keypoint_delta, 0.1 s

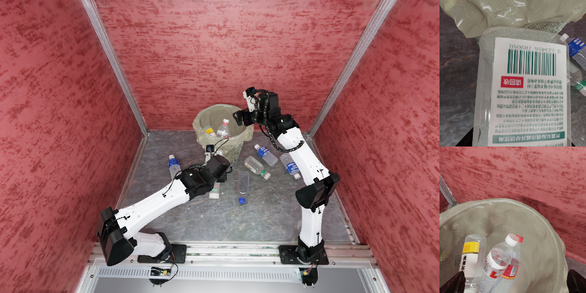R 113 529 637, -45 44 78, 87 2 49, 86. L -8 657 415, 17 66 73, 98 -17 -7, 58. Camera 903, 1 77 63, 100 -1 0

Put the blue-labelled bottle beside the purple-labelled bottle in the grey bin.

R526499488502522489511522492 L493455506480488508560477509
